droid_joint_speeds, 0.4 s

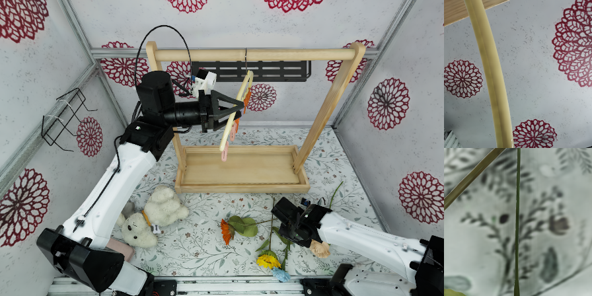R joints 43 76 37 -49 12 71, 173 -197 32, 21 -12 -97, -49 -87 0, 30. L joints -20 91 100 -10 62 -68, 325 20 481, 12 -99 -1, -37 -5 93, 40. Camera -59 59 798, 64 -1 -77, -1 -100 0

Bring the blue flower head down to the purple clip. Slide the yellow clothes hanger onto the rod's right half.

[0.00, 0.00, 0.01, -0.01, 0.00, 0.00, 0.68, 0.00, 0.00, 0.00, 0.00, 0.00, 0.00, 0.57]
